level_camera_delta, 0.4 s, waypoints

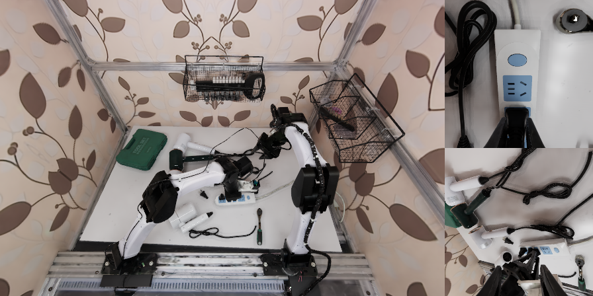R 148 676 514, -49 86 10, 76 48 -43, 40. L 49 818 386, 17 99 2, 8 0 -100, 20. Camera 878, -1 78 63, 100 1 0

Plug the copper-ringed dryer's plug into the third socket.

R500500500500500500501 L497520500499499502480
